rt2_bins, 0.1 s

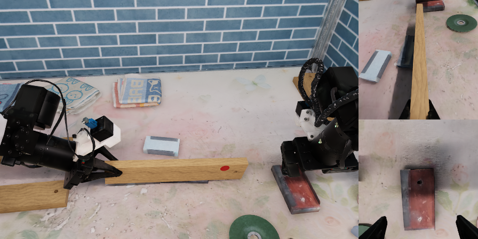R 269 -284 81, 33 0 -94, 8 -100 3, 87. L 269 106 82, 14 -83 -55, -99 -11 -10, 18. Camera -124 1 561, 75 -4 -66, -3 -100 3

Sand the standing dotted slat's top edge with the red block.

0 128 128 127 128 128 128 16 128 128 128 128 128 128 255
